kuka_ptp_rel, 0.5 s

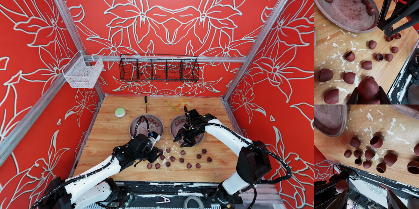R joints 26 95 74 -61 -39 45, 241 -68 139, -19 61 -77, -34 -78 -53, 51. L joints -43 61 36 -16 18 -20, 186 47 137, 29 -73 -63, -62 -64 45, 28. Camera -92 60 861, 66 0 -75, 1 -100 1

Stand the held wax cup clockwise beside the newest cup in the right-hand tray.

R: PTP_REL {A1 0.32, A2 2.48, A3 -2.07, A4 2.62, A5 -11.03, A6 -6.02}
R: GRIP(52.3)
L: PTP_REL {A1 5.21, A2 8.44, A3 -1.61, A4 10.26, A5 14.39, A6 9.22}
L: GRIP(23.3)
